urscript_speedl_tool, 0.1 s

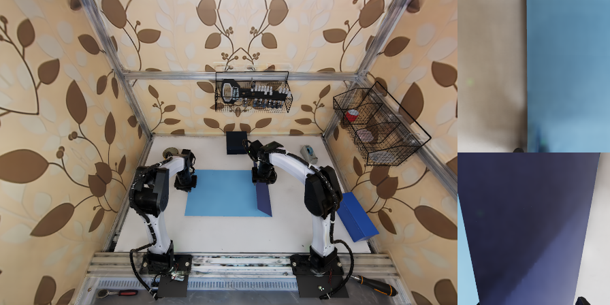R 155 795 478, -1 100 2, 100 1 -1, 54. L -207 864 478, 0 100 -2, 100 0 -1, 8. Camera 881, 0 76 64, 100 0 0

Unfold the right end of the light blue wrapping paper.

speedl(in_tool([-0.001, 0.143, -0.035, 0.01, 0.03, 0.01]), a=5) # right
rq_move(105) # right
speedl(in_tool([0.000, 0.000, 0.000, 0.00, 0.00, 0.00]), a=5) # left
rq_move(255) # left
